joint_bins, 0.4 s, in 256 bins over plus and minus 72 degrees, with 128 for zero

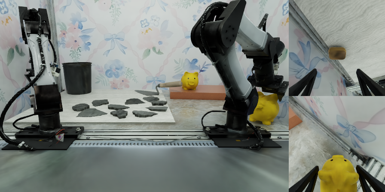R joints -55 47 27 -32 -5 -6, 152 -493 99, 43 -45 -78, -73 -68 -1, 91. L joints 31 122 108 -74 -1 61, 362 519 97, 1 2 -100, -52 -85 -2, 92. Camera -598 2 275, 97 -1 -23, -1 -100 0

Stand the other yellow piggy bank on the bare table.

128 127 128 128 128 128 255 128 128 128 128 128 128 255
